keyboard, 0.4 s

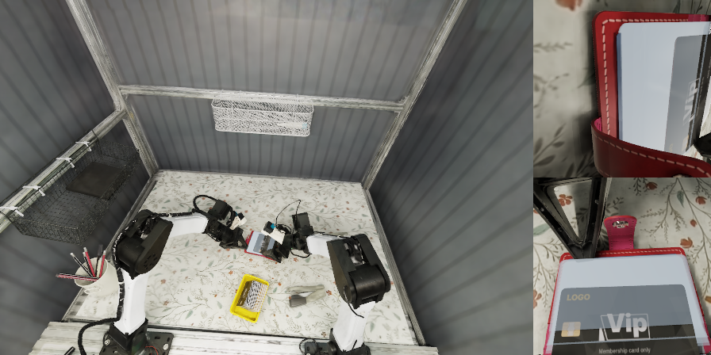R 33 812 422, -74 63 24, 31 1 95, 84. L -65 828 419, 72 68 -12, 66 -73 -20, 0. Camera 843, 2 71 70, 100 -3 0

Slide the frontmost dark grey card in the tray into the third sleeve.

R> a10 w3 x3 L> s1
